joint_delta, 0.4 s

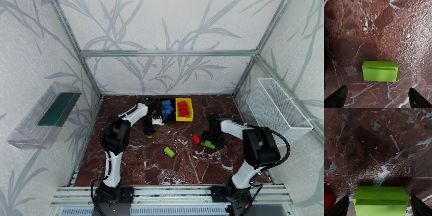R joints 10 100 56 -46 0 34, 283 -260 19, 0 1 -100, -42 -91 0, 86. L joints -23 120 96 -64 0 55, 373 141 66, 1 0 -100, -98 -19 -1, 87. Camera -122 55 884, 64 0 -77, -1 -100 0

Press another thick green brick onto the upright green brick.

R500500500500500500465 L500500500500500500501
